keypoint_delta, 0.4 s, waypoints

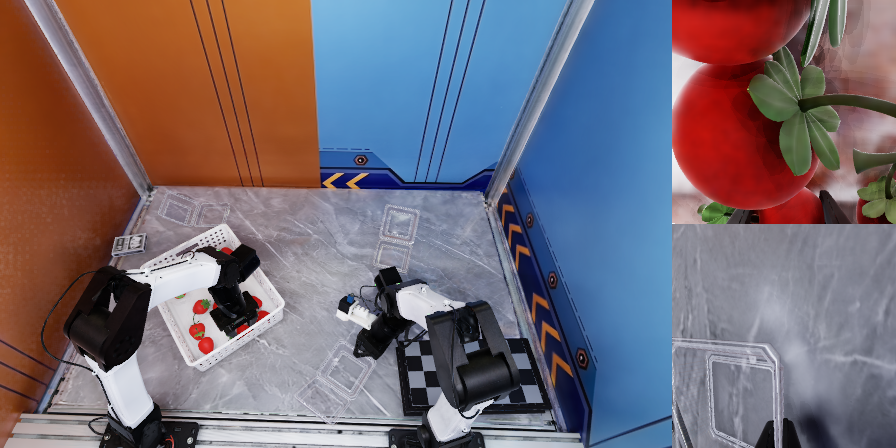R 46 893 337, -53 83 -19, 49 47 73, 5. L -241 894 391, 11 97 -22, 79 5 62, 37. Camera 920, -1 77 64, 100 1 0

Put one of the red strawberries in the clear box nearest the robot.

R505496498504504505500499499 L500500500493500494507501506
